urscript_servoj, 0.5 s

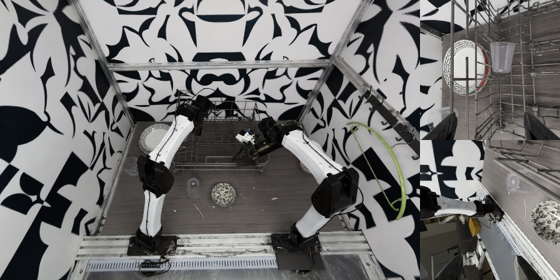R joints 21 97 91 -76 -62 6, 256 -55 268, -24 85 -47, 17 -44 -88, 50. L joints -25 122 132 -76 -34 -11, 462 171 255, 53 34 -78, -2 -91 -41, 70. Camera -129 63 888, 63 -1 -78, -2 -100 0
servoj([0.3581, 1.6959, 1.5909, -1.3336, -1.0743, 0.1037]) # right
rq_move(107) # right
servoj([-0.4441, 2.1223, 2.3057, -1.3259, -0.5859, -0.1963]) # left
rq_move(49) # left

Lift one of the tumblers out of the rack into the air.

servoj([0.3587, 1.7262, 1.5878, -1.3632, -1.1245, 0.0744]) # right
servoj([-0.4245, 2.2574, 2.2185, -1.1173, -0.5815, -0.1993]) # left
rq_move(48) # left
